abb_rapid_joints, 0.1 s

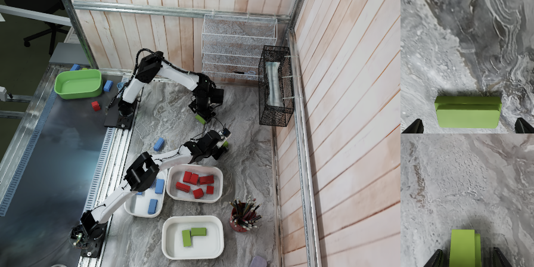R joints 41 153 124 -12 -2 -2, 514 143 19, 55 52 -66, 69 -72 1, 49. L joints -1 121 90 -59 0 -50, 396 303 30, -1 1 -100, 77 -64 -1, 88. Camera 451 -510 1233, -4 51 -86, 100 8 0
T_ROB_R: MoveAbsJ [40.8,153.1,124.3,-12.3,-2.3,-2.2], vmax, fine, tool0;
T_ROB_R: g_MoveTo 48.6;
T_ROB_L: MoveAbsJ [-0.6,121.5,89.7,-58.8,-0.1,-50.4], vmax, fine, tool0;
T_ROB_L: g_MoveTo 88.0;

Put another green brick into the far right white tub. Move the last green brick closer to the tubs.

T_ROB_R: MoveAbsJ [40.9,153.6,125.7,-13.9,-2.2,-2.2], vmax, fine, tool0;
T_ROB_R: g_MoveTo 48.1;
T_ROB_L: MoveAbsJ [-0.8,122.2,88.4,-57.1,-0.1,-50.5], vmax, fine, tool0;
T_ROB_L: g_MoveTo 88.4;
